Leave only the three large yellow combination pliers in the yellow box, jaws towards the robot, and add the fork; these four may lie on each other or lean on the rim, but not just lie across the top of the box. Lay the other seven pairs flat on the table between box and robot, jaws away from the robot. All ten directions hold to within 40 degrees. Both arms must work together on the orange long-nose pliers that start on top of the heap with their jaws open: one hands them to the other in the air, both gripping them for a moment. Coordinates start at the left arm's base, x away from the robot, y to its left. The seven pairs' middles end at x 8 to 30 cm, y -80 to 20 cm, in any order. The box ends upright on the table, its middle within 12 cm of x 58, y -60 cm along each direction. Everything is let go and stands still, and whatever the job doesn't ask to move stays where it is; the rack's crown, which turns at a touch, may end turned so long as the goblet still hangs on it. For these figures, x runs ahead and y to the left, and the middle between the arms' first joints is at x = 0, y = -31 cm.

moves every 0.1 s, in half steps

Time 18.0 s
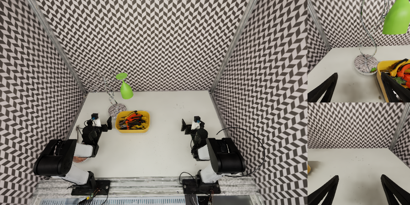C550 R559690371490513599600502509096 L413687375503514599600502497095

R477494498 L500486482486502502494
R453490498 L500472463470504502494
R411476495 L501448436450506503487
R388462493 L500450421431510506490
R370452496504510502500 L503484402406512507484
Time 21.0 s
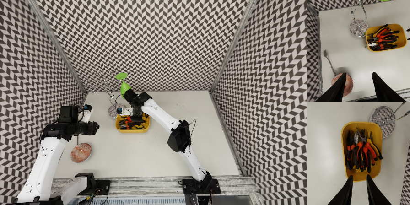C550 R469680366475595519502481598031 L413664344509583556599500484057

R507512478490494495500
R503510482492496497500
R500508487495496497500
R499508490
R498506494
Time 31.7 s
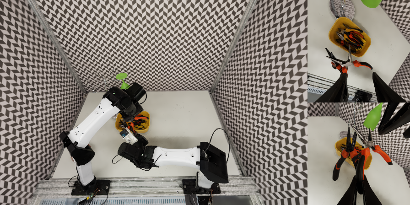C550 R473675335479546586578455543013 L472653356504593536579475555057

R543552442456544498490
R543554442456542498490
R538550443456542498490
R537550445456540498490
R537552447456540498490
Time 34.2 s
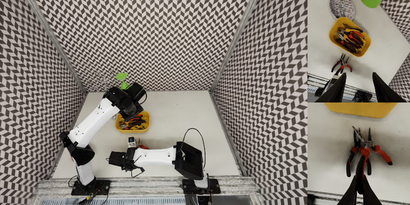C550 R470703314494590544599498517013 L472653356504593536579475555057

R548530501499502474490
R547528499498502476490
R538522499499502480490
R530512498498500486490
R517502498499500493490
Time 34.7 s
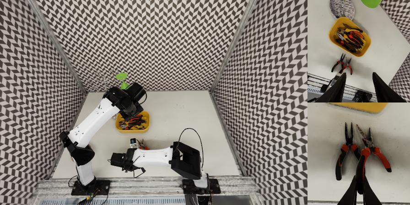C550 R476708314503590543598489516013 L472653356504593536579475555057

R507496499
R498494501
R497494503
R496494501
R496494501
R496494501
R496494501
R496494501
R496494501
R496494501
R496494501
R496494501
R496494501
R496494501
R496494501
R496494501
R500498500500500503514
R501500502500500503509
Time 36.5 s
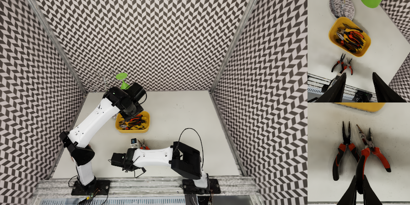C550 R477708314504590543598487516014 L472653356504593536579475555057

R506506500500500500508
R510514499
R511524498
R511530498
R511530498
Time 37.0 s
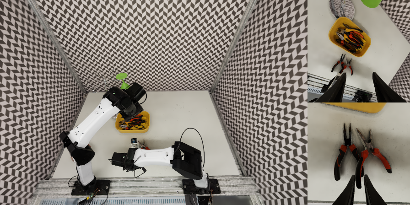C550 R476707314502590544598490516022 L472653356504593536579475555057

R511532498
R511534498
R511530498498500494500
R511528498498500494500
R511526498499498493500
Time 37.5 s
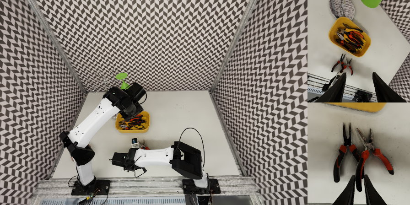C550 R476709314501590544598491515022 L472653356504593536579475555057

R512526495499498493500
R512524495498498491500
R512524495498498491500
R512522495499498493500
R509520495499500493500
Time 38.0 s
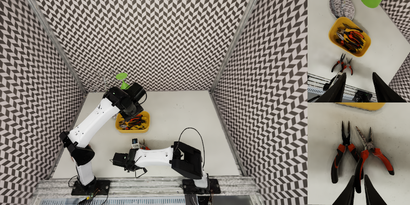C550 R477710314502590544598490516022 L472653356504593536579475555057

R506516498
R504510499
R500504500
hold
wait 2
R497490497
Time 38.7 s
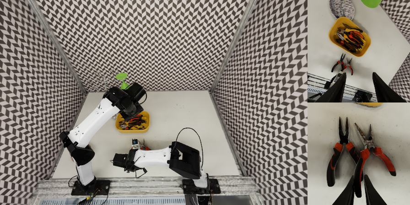C550 R478712314504590543598488516022 L472653356504593536579475555057

R495480491
R493482492
R493486492
R496492495
R496494495
